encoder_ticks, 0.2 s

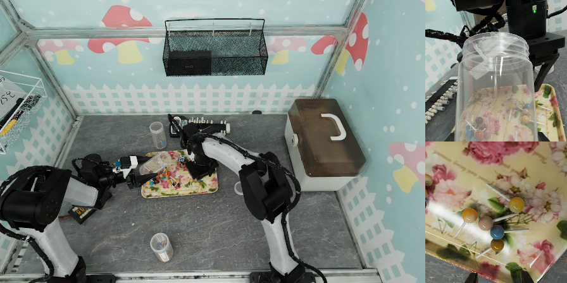R joints 36 120 98 -60 -1 4, 352 -51 74, 10 8 -99, 52 -85 -2, 28. L joints -6 107 33 68 66 21, 348 118 140, 32 -95 -5, -92 -30 -27, 55. Camera -123 -80 864, 63 -2 -78, -2 -100 1
2458,3418,3162,1364,2037,2090,28,1982,3267,2421,2823,2798,2289,55

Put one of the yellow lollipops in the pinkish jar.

2459,3448,3149,1383,2041,2100,28,1982,3267,2421,2823,2798,2289,15
